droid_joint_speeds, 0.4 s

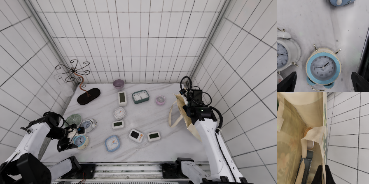R joints -3 66 64 -45 30 -38, 307 -406 254, 57 -53 -63, 13 -69 71, 6. L joints 28 70 47 -73 19 107, 160 327 93, 6 -34 -94, -98 -20 1, 91. Camera -54 -59 800, 65 0 -76, 0 -100 0

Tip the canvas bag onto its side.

[-0.46, 0.20, 0.51, -0.46, -0.85, -0.08, 1.00, 0.00, 0.00, 0.00, 0.00, 0.00, 0.00, 0.00]
